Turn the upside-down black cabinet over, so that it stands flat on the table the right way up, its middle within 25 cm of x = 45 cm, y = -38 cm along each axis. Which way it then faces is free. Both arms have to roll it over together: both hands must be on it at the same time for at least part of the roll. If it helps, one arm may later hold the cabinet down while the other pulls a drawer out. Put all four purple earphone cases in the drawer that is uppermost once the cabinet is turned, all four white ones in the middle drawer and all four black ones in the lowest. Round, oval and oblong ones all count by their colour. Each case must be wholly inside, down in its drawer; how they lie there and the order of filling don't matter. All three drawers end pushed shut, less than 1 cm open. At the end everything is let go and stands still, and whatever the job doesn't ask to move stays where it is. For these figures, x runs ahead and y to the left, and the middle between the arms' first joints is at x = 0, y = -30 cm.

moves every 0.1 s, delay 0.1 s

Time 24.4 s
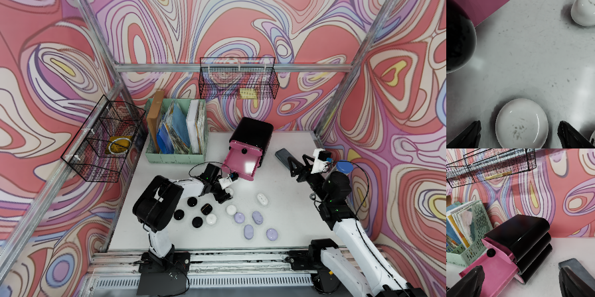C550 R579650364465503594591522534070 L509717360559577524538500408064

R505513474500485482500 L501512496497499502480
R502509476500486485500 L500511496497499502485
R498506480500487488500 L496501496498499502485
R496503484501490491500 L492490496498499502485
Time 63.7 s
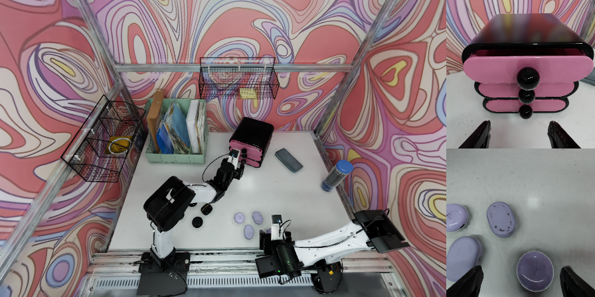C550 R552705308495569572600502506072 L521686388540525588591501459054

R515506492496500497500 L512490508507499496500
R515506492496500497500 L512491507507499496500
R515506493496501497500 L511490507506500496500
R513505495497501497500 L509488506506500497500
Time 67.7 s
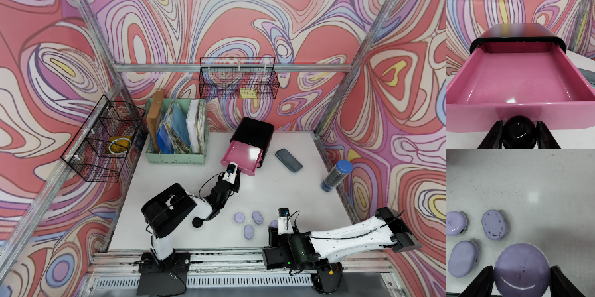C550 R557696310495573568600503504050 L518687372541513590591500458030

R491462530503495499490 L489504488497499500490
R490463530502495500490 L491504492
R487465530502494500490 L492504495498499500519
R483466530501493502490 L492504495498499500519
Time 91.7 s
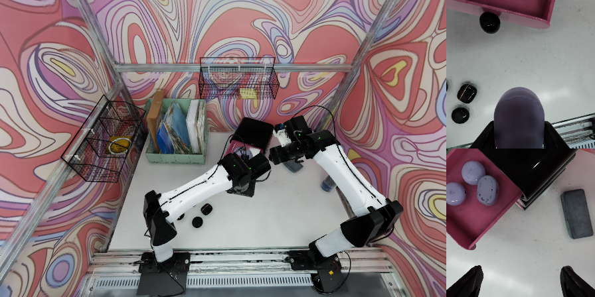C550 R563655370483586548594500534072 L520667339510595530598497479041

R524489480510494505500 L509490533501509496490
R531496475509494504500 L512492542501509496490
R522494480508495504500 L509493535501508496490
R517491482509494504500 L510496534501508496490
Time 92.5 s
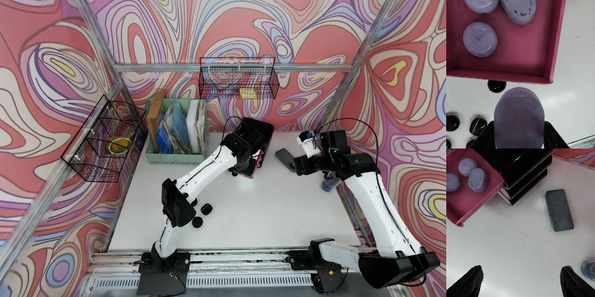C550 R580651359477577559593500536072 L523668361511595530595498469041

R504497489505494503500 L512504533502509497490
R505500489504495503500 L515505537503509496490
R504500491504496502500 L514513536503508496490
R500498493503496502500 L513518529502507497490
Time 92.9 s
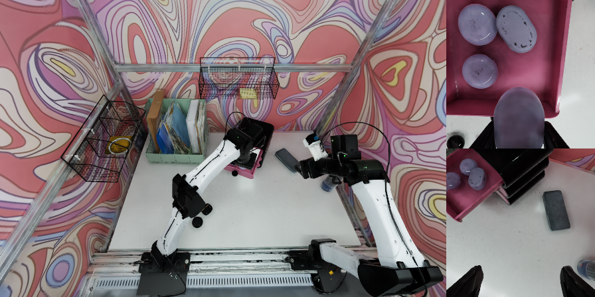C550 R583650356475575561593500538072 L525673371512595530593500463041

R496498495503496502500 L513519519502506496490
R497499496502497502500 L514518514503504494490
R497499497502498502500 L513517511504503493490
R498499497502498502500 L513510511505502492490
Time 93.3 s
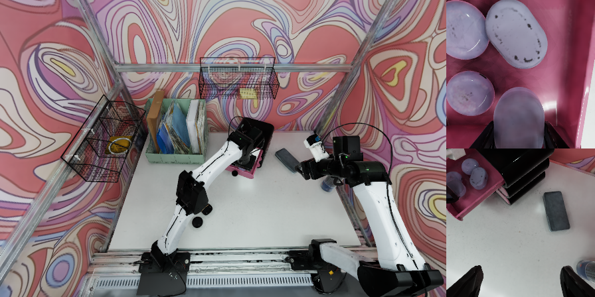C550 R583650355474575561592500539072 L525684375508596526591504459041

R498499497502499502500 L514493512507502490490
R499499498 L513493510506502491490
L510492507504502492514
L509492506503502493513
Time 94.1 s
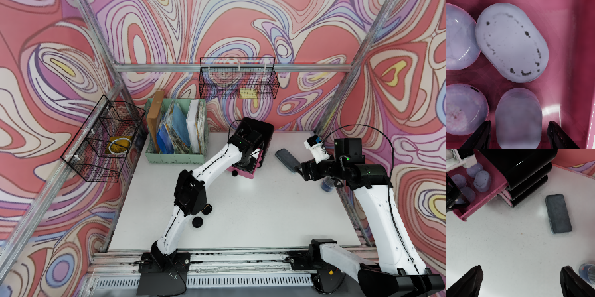C550 R582650355472573563591501540072 L527684377512595530591502459053

L498467494503502493500
L492474488504502492500
L484482479506502492500
L484471479513502487500
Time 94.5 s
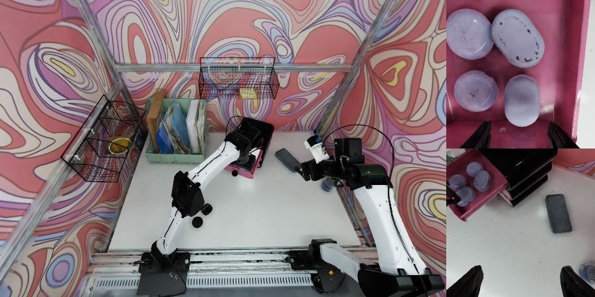C550 R582650355472573563591501540072 L524680373511595530591502459053

L487472484519502485507
L489481487520501487507
L499486499517501489500
L507494508516500490500
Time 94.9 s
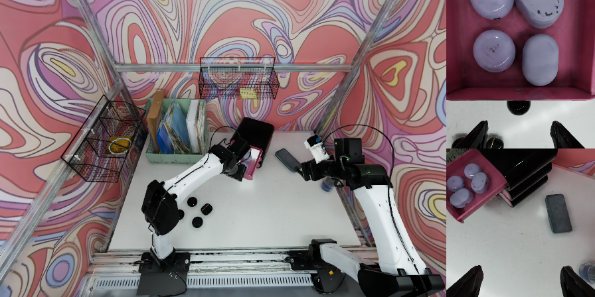C550 R582650355472573563591501540072 L513679363515592537591501459059

L512496511515500490500
L509498508514500491500
L509493508513500491500
L510485510512500490500
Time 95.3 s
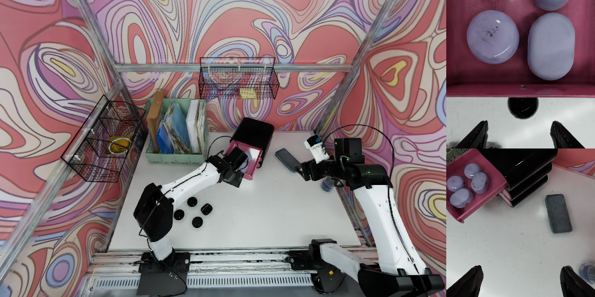C550 R582650355472573563591501540072 L512686362516589543591503459059

L511482511512500490500
L511483511511500491500
L510486509510500492500
L510488509509500492500
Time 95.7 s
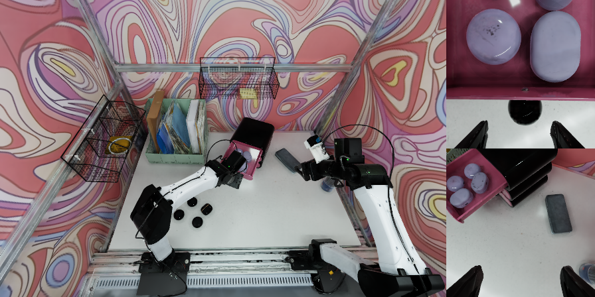C550 R582650355472573563591501540072 L512688362517587547592504460059

L510488508509500492500
L510486508509500492500
L510482508508500492500
L511479508508500492500
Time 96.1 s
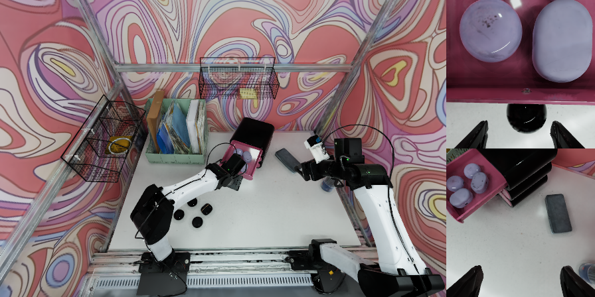C550 R582650355472573563591501540072 L511692362517586548592505460059

L510478508507500492500
L510479507507500493500
L509479506506500493500
L510479506506500493500
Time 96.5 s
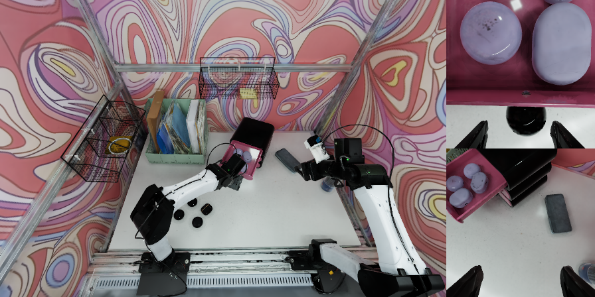C550 R582650355472573563592501540072 L512691363517585550592505461059

L509481506506500493500
L507486505504500495500
L505492504502500497500
L503497502
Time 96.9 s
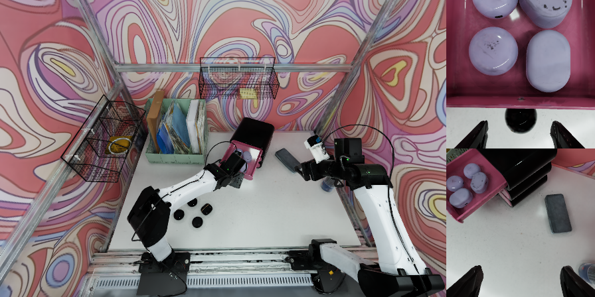C550 R582650355472573563592501540072 L514687364521582554592502461059

L502499501
L502499501
hold
hold
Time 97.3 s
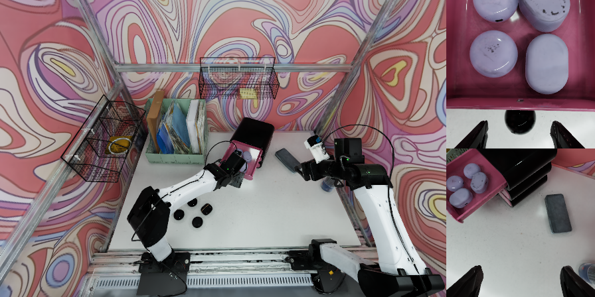C550 R582650355472573563592501540072 L514686365522581554592501461059

hold
L500503499
L500503499
L500503499
L500503499
L504502509
L507501519499501500500
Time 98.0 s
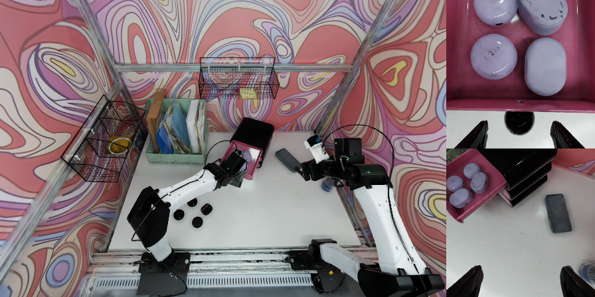C550 R582650355472573563592501540072 L514685365522581555592501461059

L513499531501502499500
L514500536502502498500
L510500532503501498500
L511497536506501497500
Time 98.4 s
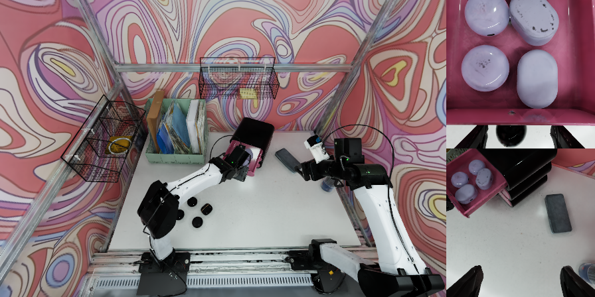C550 R582650355472573563592501540072 L520685372525580554592499460059

L513496540509502497500
L512495536509501497500
L513494540511501495500
L514493543513501495500
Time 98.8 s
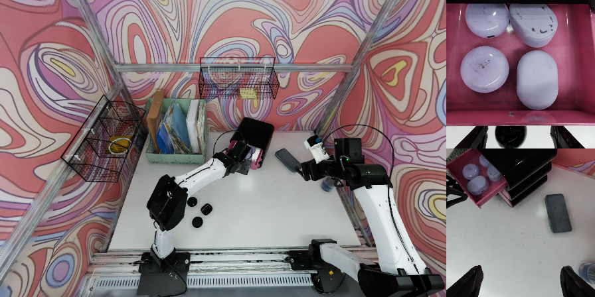C550 R582650355472573563592501540072 L524685381527577558591499459059

L512493538512501495500
L513492540512501495500
L512492540512501495500
L513491542511501496500
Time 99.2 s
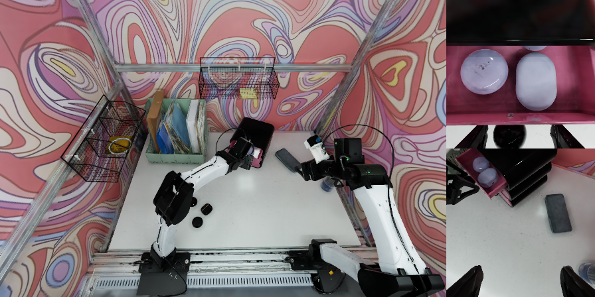C550 R582650355472573563592501540072 L528685390531571564591498459059

L513491541510501496500
L509493533508501497500
L506495527506501498500
L504496522504501499500
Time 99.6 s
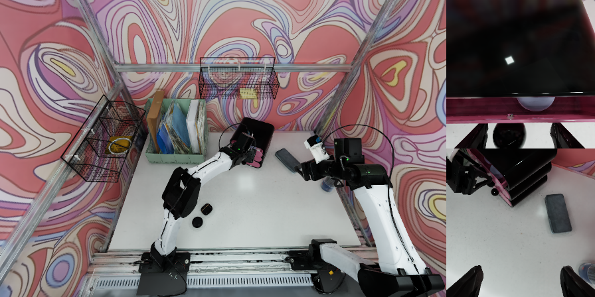C550 R582650355472573563592501540072 L532684400533566568591498458059

L503496521503501500500
L500498516
L498501510
L495499500
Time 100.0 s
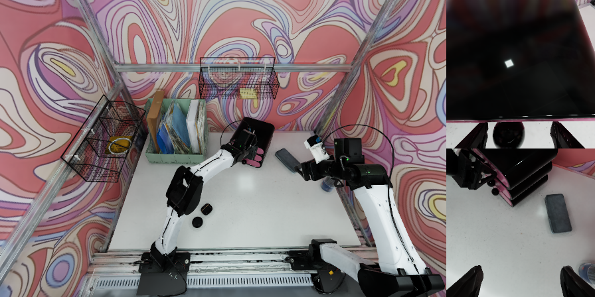C550 R582650355472573563592501540072 L534682404534564569591497458059

L492498491
L490495483503500500500
L488489476503500499500
L491486481506499494500
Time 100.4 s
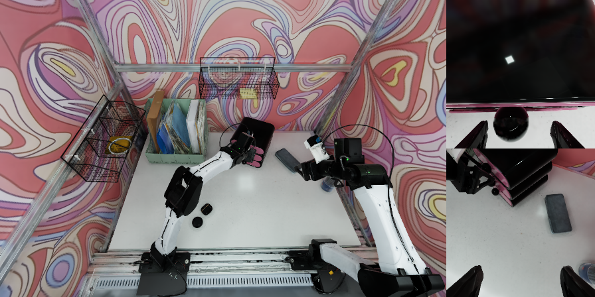C550 R582650355472573563592501540072 L532686400532567567591498458059

L496489487507499490500
L496507494508497485500
L496523498508496481500
L495531501509496479495
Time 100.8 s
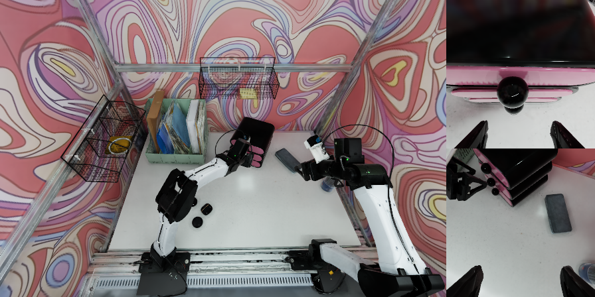C550 R582650355472573563592501540072 L529689395536562569591493459059

L497526504510496478495
L500515510512496478500
L500507512510497483500
L499511509508497485500
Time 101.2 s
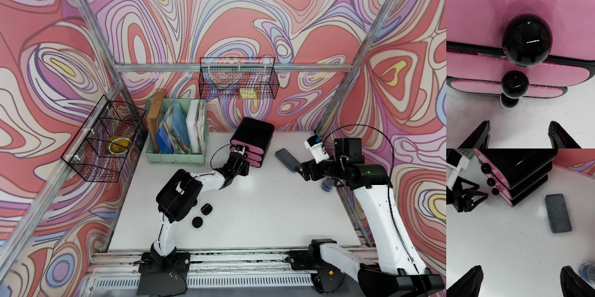C550 R582650355472573563592501540072 L529700393543553574590480462055

L498513505507498487500
L496516502507498488500
L495519501505498490500
L495515501505499491500
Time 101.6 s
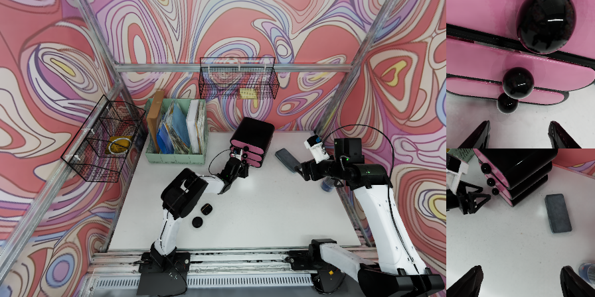C550 R582650355472573563592501540072 L529704394547543577588472462055

L495508502504499493500
L495506502504499494500
L494508501503499495500
L493513500503499495500
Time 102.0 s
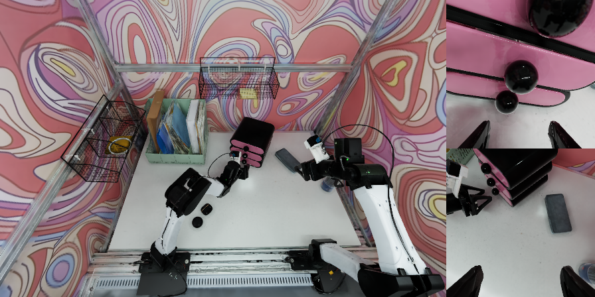C550 R582650355472573563592501540072 L530706394549537579586468462055

L492518498502499496500
L492517498501499497500
L492512499
L493507500
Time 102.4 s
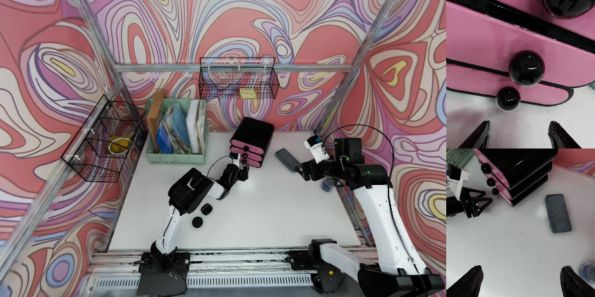C550 R582650355472573562592501540072 L530709394550534580586465462055

L493506499
L492508499
L492509499
L492510498
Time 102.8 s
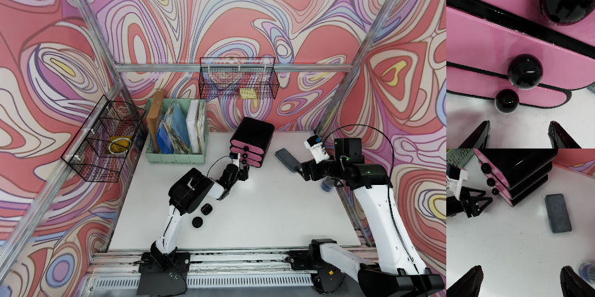C550 R582650355472573562592501540072 L530708394550532580585464461055

L493510499
L495507499
L498503499
hold
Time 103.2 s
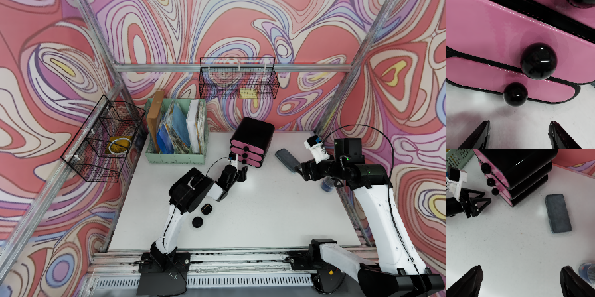C550 R582650355472573562592501540072 L528711394549534580585465462055

hold
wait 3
L504502511
L508504522501501501500
L512505529
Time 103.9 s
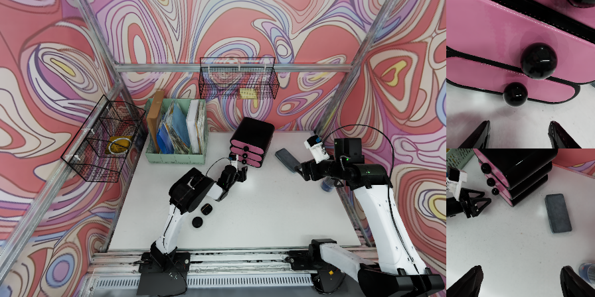C550 R582650355472573562592501540072 L528711395550533580585464462055

L513506529
L511505520
L509504514
L506504509
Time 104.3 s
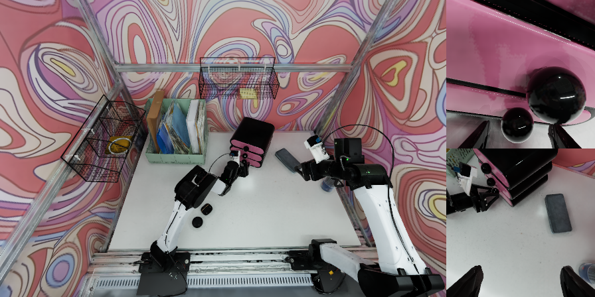C550 R582650355472573562592501540072 L532713403550531581585464461055

L504503507
L503502506500501502460
L502501504500501502460
L502498504500501502478
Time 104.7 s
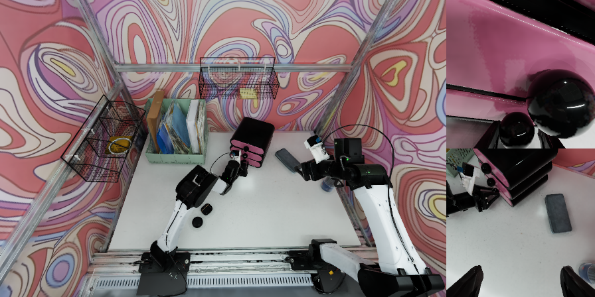C550 R582650355472573562592501540072 L533714404550532580585464461033

L502496504500501501484
L499496494500501501484
L496497483500501501483
L490498470
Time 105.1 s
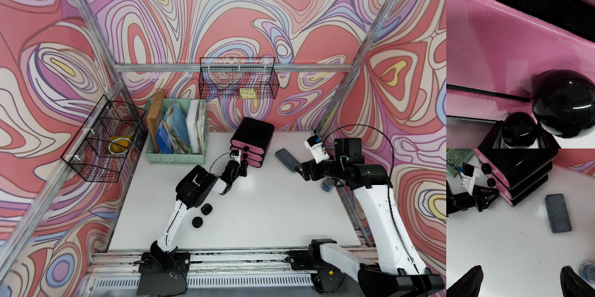C550 R582650355472573562592501540072 L532714403550532580585464461030

L486498461500499501490
L489498471
L488498471
L486498469
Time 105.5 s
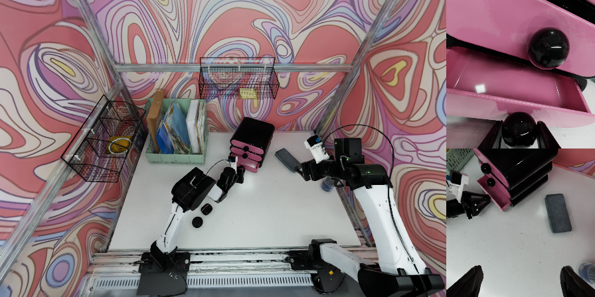C550 R582650355472573562592501540072 L527714393551532580584464460030

L487498470499497501490
L486498469499497501490
L485498467
L487498473
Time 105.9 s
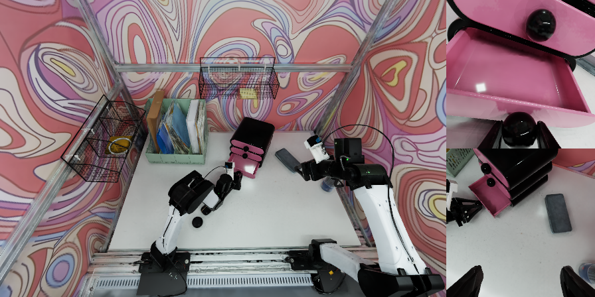C550 R582650355472573562592501540072 L523715383551532580584464460030

L488497476
L489497477
L488497475
L489497478500497501490
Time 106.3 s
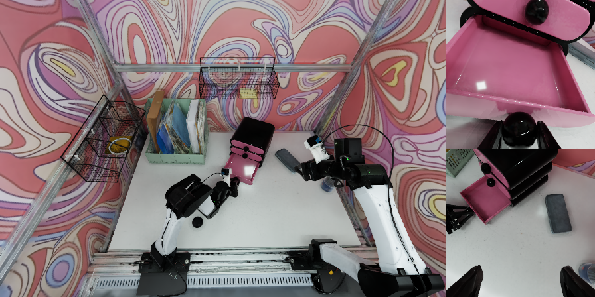C550 R582650355472573562592501540072 L518715373551533579584464461030

L491497484500497501490
L493497487
L495496492
L496496496
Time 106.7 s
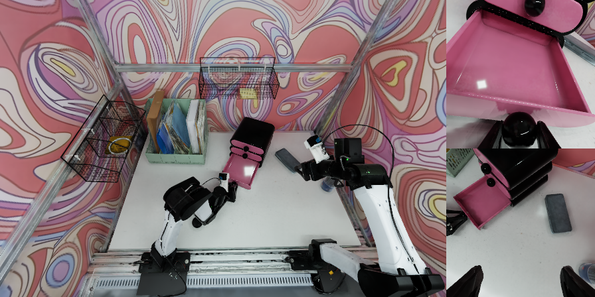C550 R582650355472573562592501540072 L516715369551533579584464461030

L498496499501497501518
L498496499501497501519
L494492493501497500515
L491490486
